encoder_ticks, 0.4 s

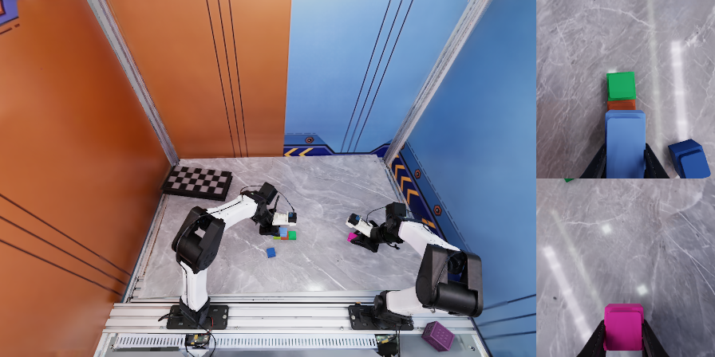R joints -13 84 42 -39 -34 -73, 266 -275 56, 27 50 -82, 88 -48 0, 31. L joints -33 110 75 -42 24 58, 298 33 55, -5 -45 -89, -100 6 2, 31. Camera -121 59 900, 64 1 -77, 1 -100 -1
1895,3004,2528,1602,1664,1219,31,1675,3304,2906,1571,2325,2706,31

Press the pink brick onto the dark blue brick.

2012,3071,2645,1485,1654,1113,19,1667,3305,2905,1578,2314,2691,19
